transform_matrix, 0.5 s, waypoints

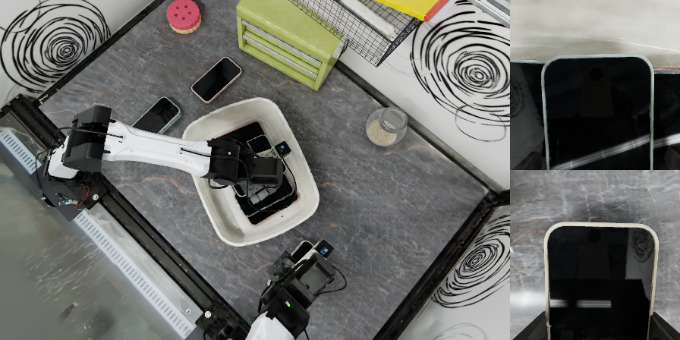R 228 -307 44, 33 1 -94, 3 -100 0, 75. L 340 -62 42, 33 -6 -94, -27 -96 -3, 93. Camera 187 -200 902, 18 17 -97, 68 -73 0
right matrix: 0.943 0.032 0.332 0.228 0.030 -0.999 0.012 -0.307 0.332 -0.002 -0.943 0.044; gripper: 0.075
left matrix: 0.906 -0.271 0.326 0.340 -0.265 -0.962 -0.061 -0.062 0.330 -0.031 -0.943 0.042; gripper: 0.093

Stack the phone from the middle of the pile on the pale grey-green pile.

right matrix: 0.944 0.033 0.329 0.229 0.032 -0.999 0.009 -0.307 0.329 0.003 -0.944 0.047; gripper: 0.094
left matrix: 0.905 -0.274 0.327 0.340 -0.268 -0.961 -0.062 -0.063 0.331 -0.031 -0.943 0.042; gripper: 0.062
